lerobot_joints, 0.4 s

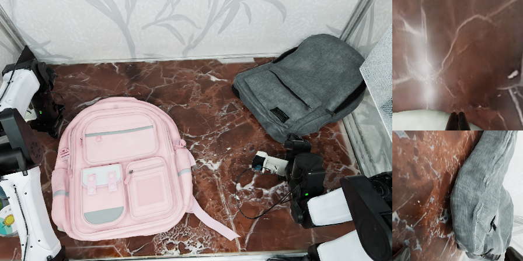R joints 5 93 9 59 11 -86, 329 -305 49, 89 -11 -44, 44 -4 90, 90. L joints 12 146 128 -84 -12 -75, 420 428 29, -25 15 -96, 96 -6 -27, 0. Camera -7 -26 789, 48 0 -87, -4 -100 -2
{"right_j1.pos": 5.1, "right_j2.pos": 93.2, "right_j3.pos": 8.7, "right_j4.pos": 58.8, "right_j5.pos": 10.5, "right_j6.pos": -86.0, "right_grip.pos": 97, "left_j1.pos": 11.9, "left_j2.pos": 146.4, "left_j3.pos": 128.1, "left_j4.pos": -84.1, "left_j5.pos": -11.6, "left_j6.pos": -75.0, "left_grip.pos": 0}

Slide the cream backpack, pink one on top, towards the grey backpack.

{"right_j1.pos": 4.8, "right_j2.pos": 96.2, "right_j3.pos": 9.5, "right_j4.pos": 62.1, "right_j5.pos": 10.3, "right_j6.pos": -86.2, "right_grip.pos": 98, "left_j1.pos": 12.4, "left_j2.pos": 148.2, "left_j3.pos": 127.0, "left_j4.pos": -82.0, "left_j5.pos": -11.8, "left_j6.pos": -74.6, "left_grip.pos": 0}
